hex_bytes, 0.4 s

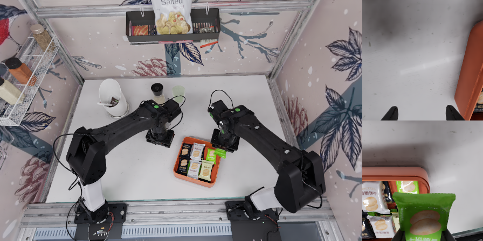R 155 748 320, -1 100 1, 95 1 -31, 35. L -99 768 351, -1 100 -1, 95 1 -30, 53. Camera 866, -2 85 52, 100 2 0

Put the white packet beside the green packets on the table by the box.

87EA978577FF7F17FEA23878A127F07CE9057F46B5
